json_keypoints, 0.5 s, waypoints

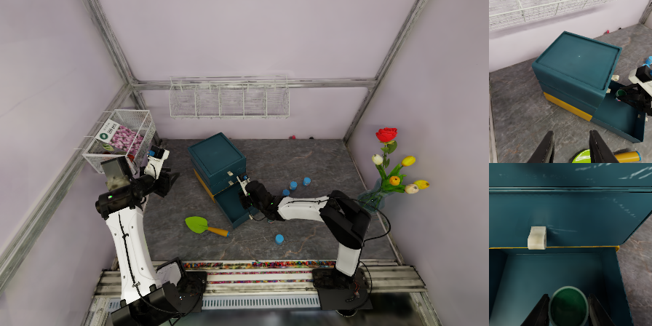R 345 62 94, 68 45 -57, 56 -83 1, 32. L 281 306 330, 75 -42 -51, -48 -88 1, 34. Camera -126 70 891, 62 -2 -78, -2 -100 1
{"right": {"points": [262.8, 7.6, 162.4, 330.5, 83.4, 93.5, 359.1, 40.6, 93.8]}, "left": {"points": [190.4, 356.3, 391.1, 268.0, 282.3, 330.7, 293.9, 329.6, 330.3]}}

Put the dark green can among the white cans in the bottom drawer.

{"right": {"points": [282.1, 24.6, 131.6, 350.2, 99.8, 63.5, 376.3, 62.2, 63.5]}, "left": {"points": [190.5, 356.4, 391.1, 267.9, 282.2, 330.8, 294.0, 329.6, 330.2]}}
